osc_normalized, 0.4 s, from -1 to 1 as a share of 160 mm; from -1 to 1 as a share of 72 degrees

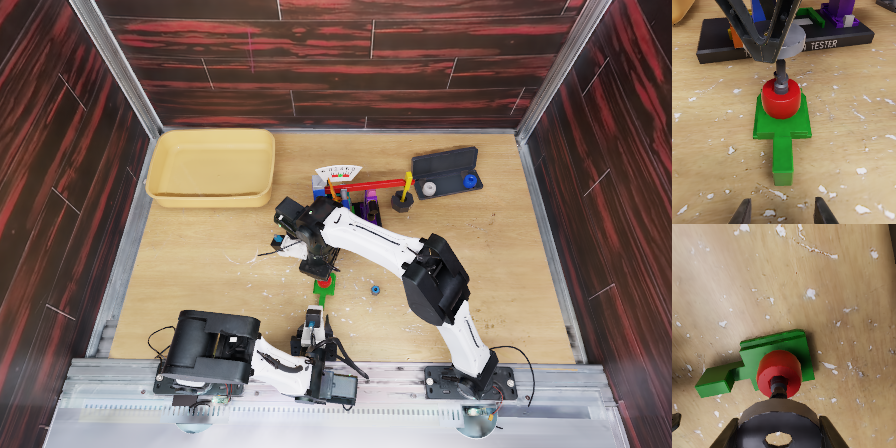R 239 35 88, 0 2 -100, 94 -33 -1, 42. L 132 40 39, 92 -8 -38, -8 -100 1, 35. Camera -137 -15 981, 49 2 -87, 2 -100 -1

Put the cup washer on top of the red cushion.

[0.000, -0.003, -0.003, 0.000, 0.000, 0.000, 1.00, 0.000, 0.002, -0.001, 0.000, 0.000, 0.000, 0.28]
